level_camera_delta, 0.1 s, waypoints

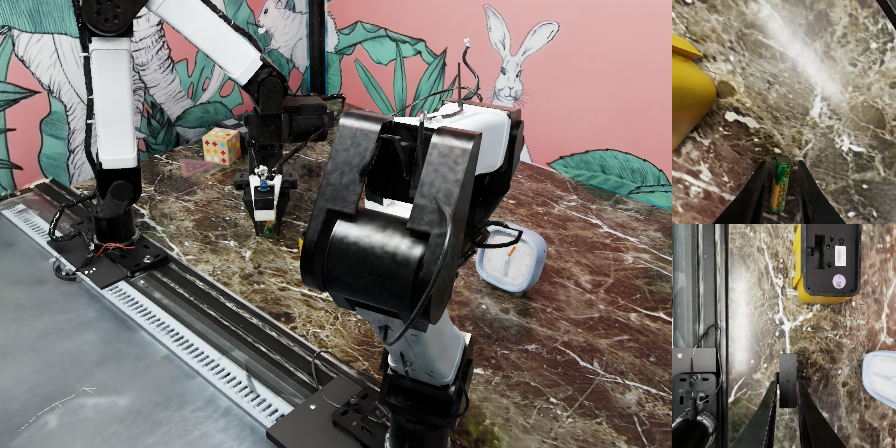R 106 472 660, -24 91 34, 67 -10 73, 19. L -114 565 933, 0 97 -26, -100 -1 -7, 30. Camera 579, 0 51 86, 100 0 0

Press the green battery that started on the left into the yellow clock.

R499500500501500499498 L500500501500500500491
